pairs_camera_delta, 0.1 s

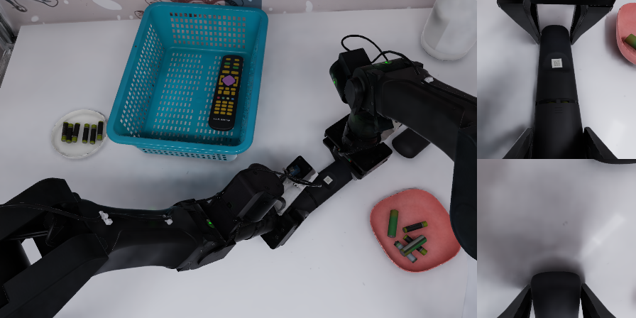R 208 12 790, 3 48 88, 59 70 -40, 46. L 97 83 744, 64 -8 77, 60 68 -43, 48. Camera 724, -3 -47 -88

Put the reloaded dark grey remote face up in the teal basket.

R: position x=+0 y=+0 z=+0 rotation rx=-0.1 ry=+0.0 rz=+0.0 grip=-46 | L: position x=+4 y=-3 z=+3 rotation rx=-0.2 ry=-0.4 rz=+0.0 grip=-10
